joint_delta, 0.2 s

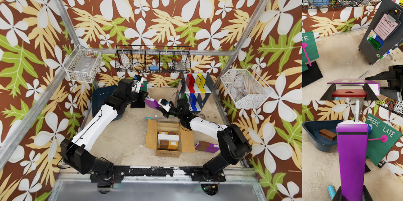R joints 30 92 51 25 -26 -25, 371 -3 205, 52 81 -26, 85 -45 29, 22. L joints -25 82 82 -28 13 -9, 384 87 320, 68 -55 -48, -51 -83 24, 36. Camera -130 44 880, 63 0 -77, 1 -100 1

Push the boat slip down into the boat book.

R502499499501500501478 L482484439566470498489
